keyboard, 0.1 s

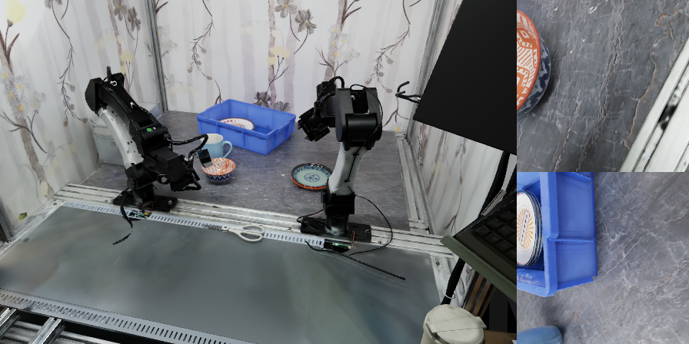R 159 575 1203, -33 66 68, 57 71 -42, 35. L -196 647 986, 53 72 43, 27 34 -90, 32. Camera 732, 0 52 85, 100 0 0

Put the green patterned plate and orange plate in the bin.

R> d16 f11 s21 l1 x5
